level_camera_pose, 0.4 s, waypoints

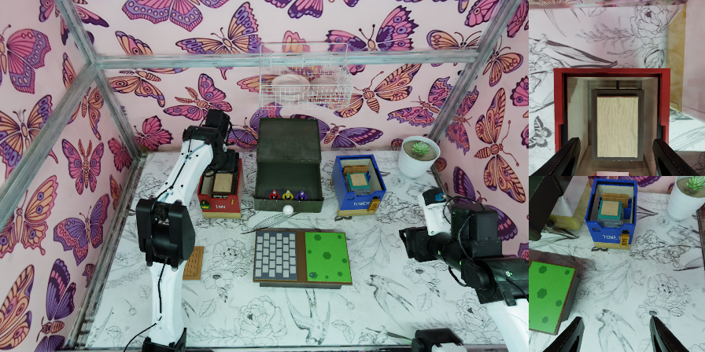R 348 651 360, -10 70 71, 99 0 15, 60. L -145 732 634, 0 91 41, 100 1 -3, 66. Camera 906, -1 77 64, 100 1 0
R587663340490570571599500515060 L464683409500591541600501497066

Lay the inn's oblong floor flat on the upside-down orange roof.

L461680405500591542600501497068
